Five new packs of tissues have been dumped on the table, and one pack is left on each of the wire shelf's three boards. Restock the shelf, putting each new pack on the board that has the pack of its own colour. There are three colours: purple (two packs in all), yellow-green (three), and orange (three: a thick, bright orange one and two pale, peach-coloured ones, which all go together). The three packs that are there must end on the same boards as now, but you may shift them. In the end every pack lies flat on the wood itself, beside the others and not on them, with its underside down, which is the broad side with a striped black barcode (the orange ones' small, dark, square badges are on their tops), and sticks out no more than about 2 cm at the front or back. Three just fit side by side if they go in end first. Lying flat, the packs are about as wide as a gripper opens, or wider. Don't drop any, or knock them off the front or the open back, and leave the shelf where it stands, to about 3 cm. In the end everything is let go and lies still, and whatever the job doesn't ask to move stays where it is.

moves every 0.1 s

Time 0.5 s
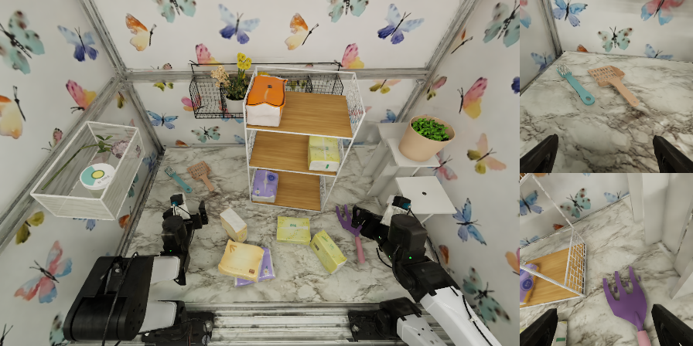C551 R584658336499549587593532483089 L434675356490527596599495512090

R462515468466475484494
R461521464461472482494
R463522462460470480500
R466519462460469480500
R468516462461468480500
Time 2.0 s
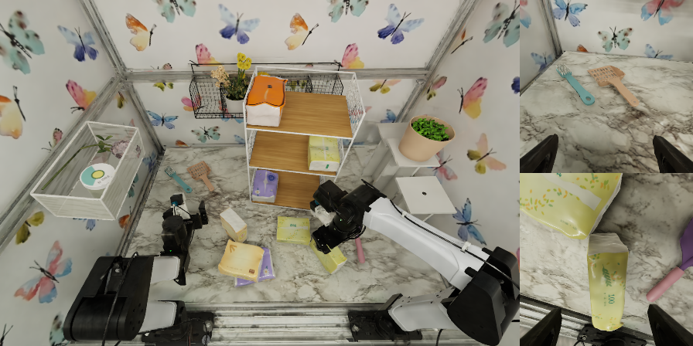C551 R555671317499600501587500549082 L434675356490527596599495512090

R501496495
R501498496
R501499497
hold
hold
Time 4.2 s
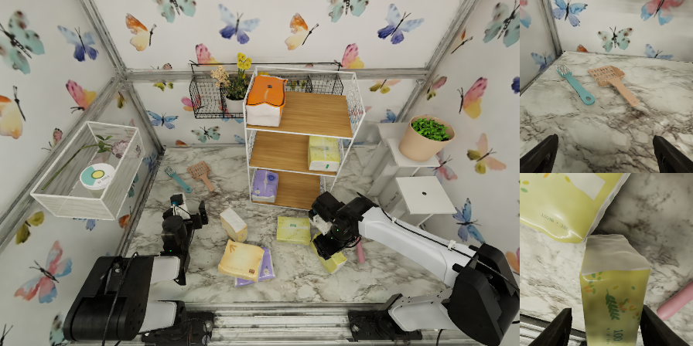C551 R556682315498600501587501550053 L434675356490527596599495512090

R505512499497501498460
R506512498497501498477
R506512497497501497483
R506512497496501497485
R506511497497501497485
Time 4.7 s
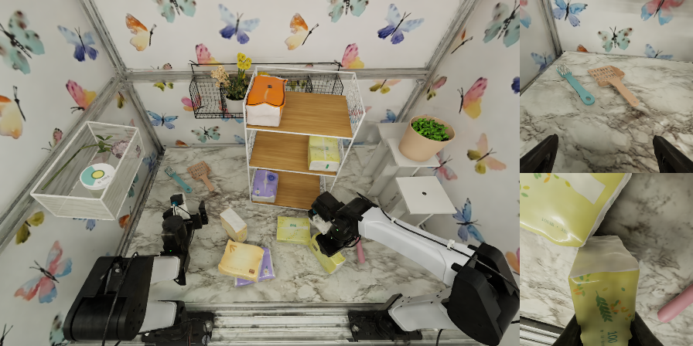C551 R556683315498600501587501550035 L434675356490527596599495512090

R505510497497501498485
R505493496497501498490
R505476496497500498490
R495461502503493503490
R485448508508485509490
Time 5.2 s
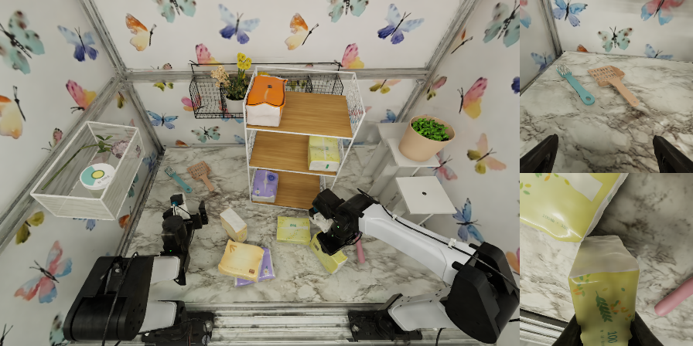C551 R556679316498600499586502551035 L434675356490527596599495512090

R472443515516474517490 L508492493501500494500
R464440518522466522490 L516483487502500488500
R457443519527461524490 L523474481503500481500
R452446521531458525490 L526471479502499476500
R449449522535457524490 L528472477499499468500
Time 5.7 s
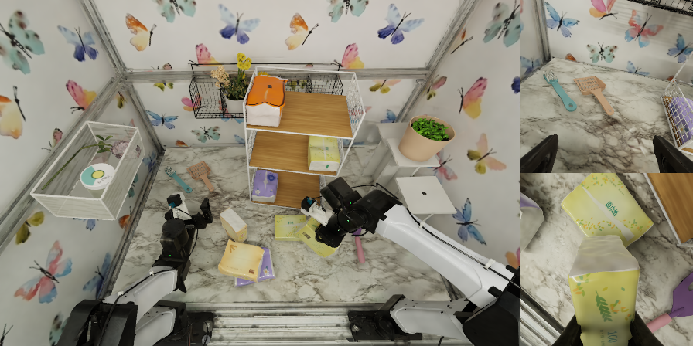C551 R546665322474595516560503580035 L443663351498520598597477507090

R447450522539457524490 L530473476496499462500
R447453520541457522490 L533467479494500455500
R448454519544458521490 L535461482494500450500
R447451519547460520490 L539462481491500448500
R447447518550461520490 L542465479489501447500
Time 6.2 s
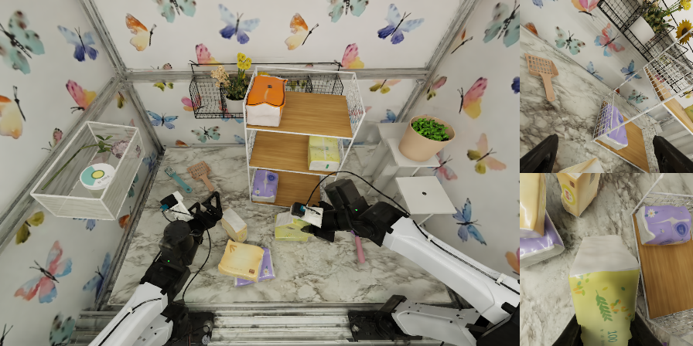C551 R533659328445578531519475595035 L460645343517516597569428500090

R448441517553463519490 L545467473488500449500
R450437516555464519490 L545467470488499451500
R452433514557466518490 L543471466489497456500
R455430512559468518490 L538474467489495461500
R458430510557471517490 L531477469490493467500
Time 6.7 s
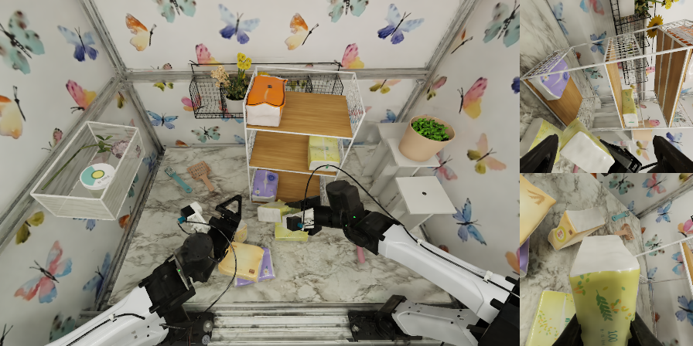C551 R520651335422549539491429570035 L485633327537514592521402506090

R462433508554474515490 L526478473492492472500
R467436505551477514490 L524482475493491476500
R471436503549480513490 L524482475493492478500
R479445499538485511490 L511485485496492483500
R486454497527490510490 L498487496498491489500
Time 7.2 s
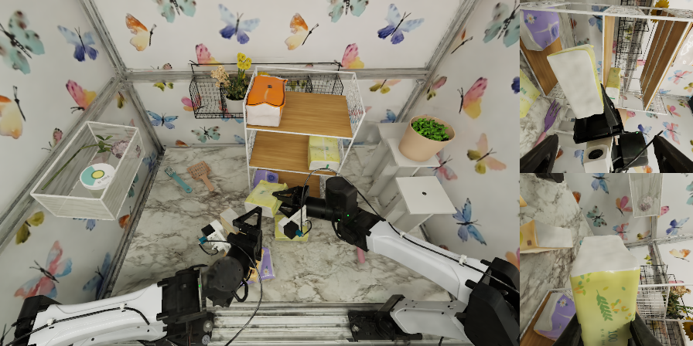C551 R511641339410525537485406529035 L499629316541514590497401516090

R491461495518494508490 L490492504499491494500
R494466495513495508490 L491491503500494496500
R495470496510496507490 L493491502500496497500
R495471496509497507490 L495492502500497498500
R496475497507498506490 L496493501
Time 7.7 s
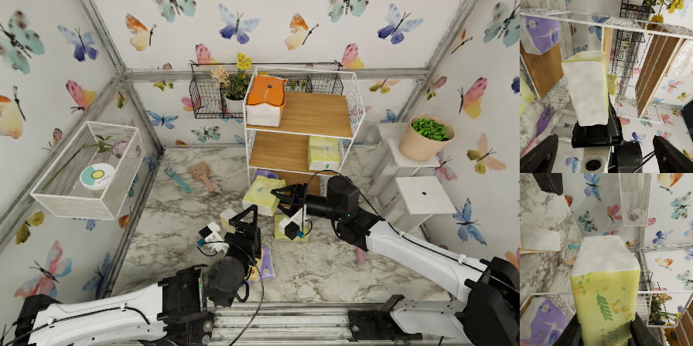C551 R510636339408519535488403520035 L498628317536513592492402517090

R497479497505499504490 L497496500
R498483497504499503490 L498499500
R499486498503499502490
R500488499
R500492499
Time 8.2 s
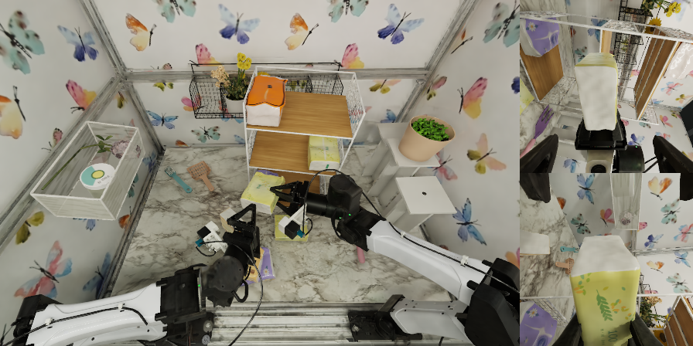C551 R509632338407514534491402516035 L497627317535513593492402516090

R501497500
hold
R500502501
R500502501
R500502501
R500502500
R500503501
R500503501
R500502500
R500502500
R500502500
hold
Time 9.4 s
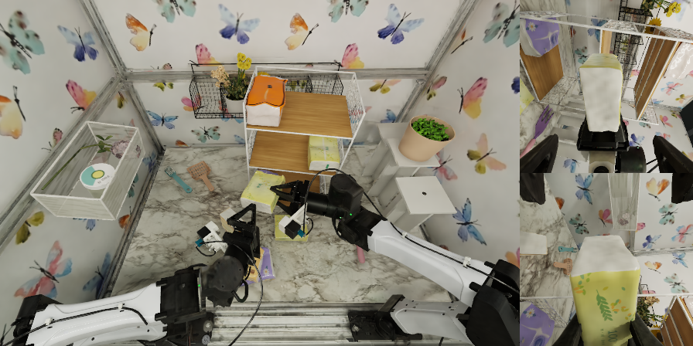C551 R509631338407514534491402515035 L497627317535513593492402516090

hold
hold
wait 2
L503503513501501500500
L505506525502501499500
L507509535503502499500
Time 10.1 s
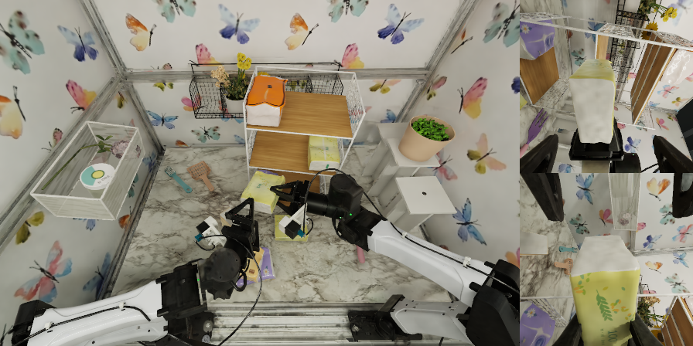C551 R509632338407514534491402515034 L495626322533510594489402515090

L512514536504504499500
L515514525503506500500
L514508514502506500500
L510501504502505499460
L505499501502503498460
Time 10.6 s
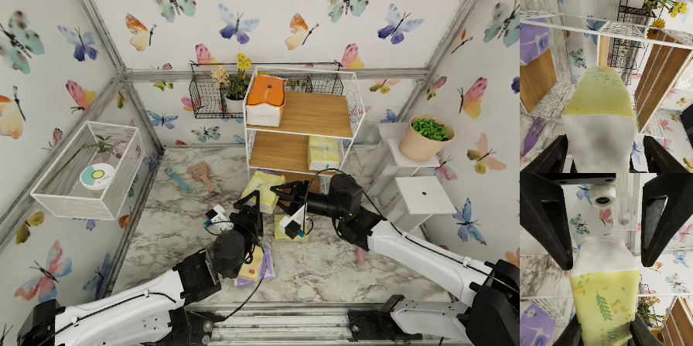C551 R509631338407514534491402515035 L499630331536509593490401514061

L503502501501502500460
L502503501500501500466
R500504500 L501503501501501500475
R500505500 L501503500500501500483
R500504500 L501503500500501500483
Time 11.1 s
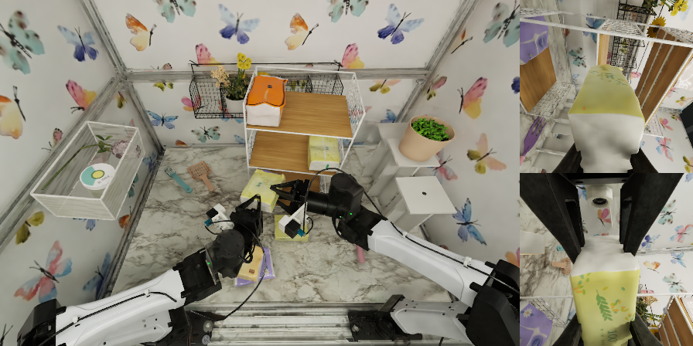C551 R509631338407513535491401514034 L499630331536509593490401514035

R500504499 L501503500500500500483
R500504499498500500540 L501503500
R500504499498500500540 L501503500
R500504499498500500540
R501504500498500500517
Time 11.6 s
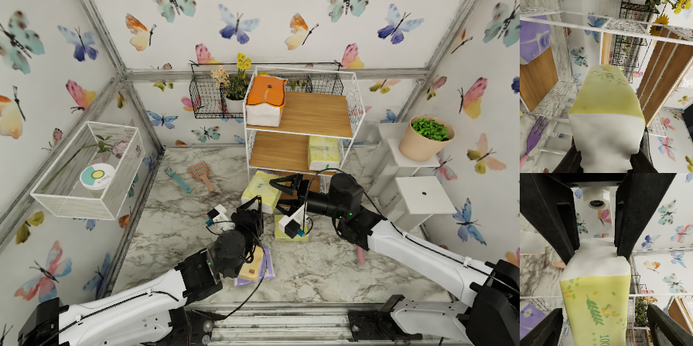C551 R509631338407513535491401514084 L500631331537510592491401514035

R501504500498500500510 L499497500
R501504500 L499497500
R501504500 L499498500
R501503500 L499498500
R500502500 L499498500
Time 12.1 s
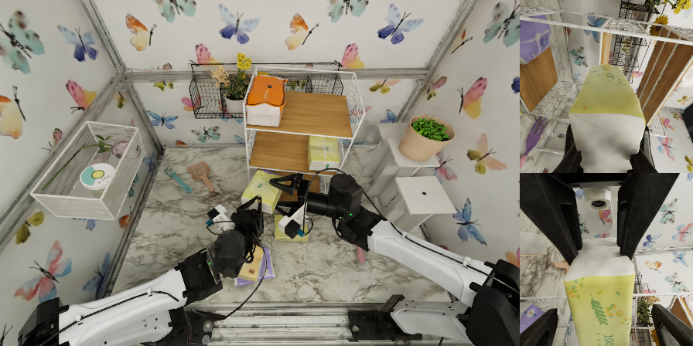C551 R509631338407514535491402516089 L500631331537510592491401514035

R512499496 L499498500
R524498492 L499498500
R533495487 L499498500
R538491486 L499498500
R538482494502505501500 L491488504503493503490
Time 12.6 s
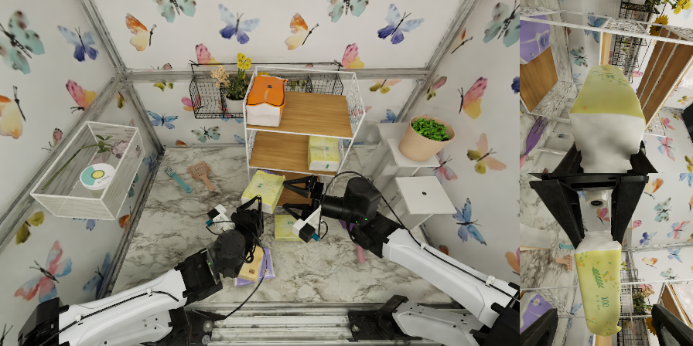C551 R519629335408512536493401515089 L500631331537510593491401514035

R538478503502510501500 L483479509506485507490
R526484505501509501500 L493478515507481509490
R514494504499505500500 L507481519507480510490
R505502503498503499500 L511492514504486508490
R502504504497502498500 L505498507503491505490
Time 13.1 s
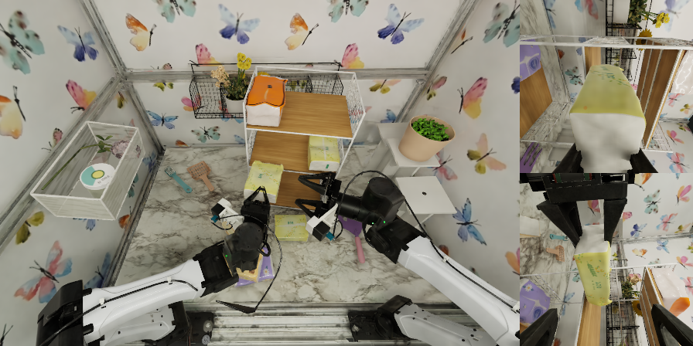C551 R526623335410509542496401513089 L501627336520507598500400507035

R502504504498502498500 L495493502503494501490
R502503504 L495491501502496499490
R502501504 L498495500
R502499503 L499496500
R501497503 L500496500
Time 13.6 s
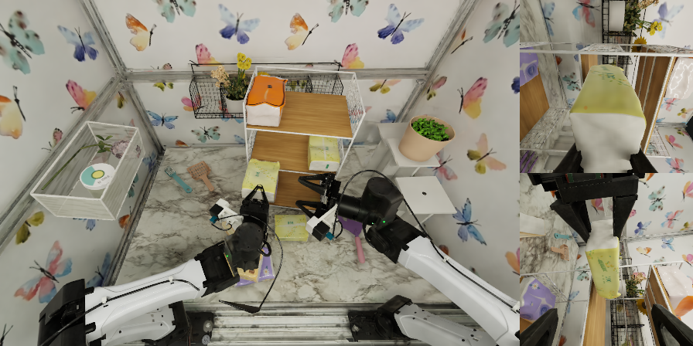C551 R526625335410511543495401516089 L500625337516504599499400505035

R500496502 L501497500
R500496502
R500496501 L501502500
R500498501 L500503500
L500503500
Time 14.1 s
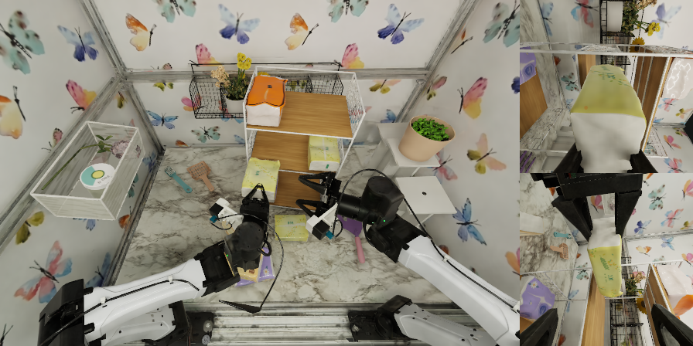C551 R527624336411511543495401515089 L500624337515504599498400504034

L500502500
hold
hold
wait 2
L502503506501499500490
L504506513
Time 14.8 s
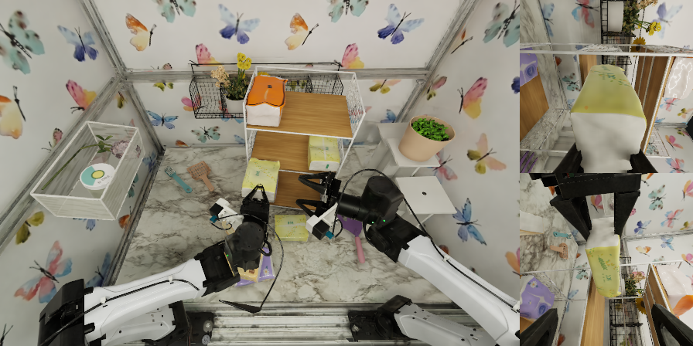C551 R527624336411511543495401515089 L500625337515504599499400505034

L506507524501499501490
L507505532
L508499538
L510495540502502497490
L505497541502503497490
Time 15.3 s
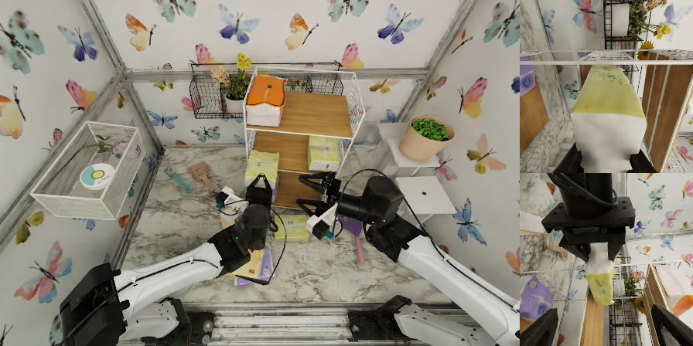C551 R527624336411511543495401514089 L501628350511506599502400506034

L499501540502503497490
L498503535502503498490
L501503529502504498490
L501501522502502498490
L501500517502501498490
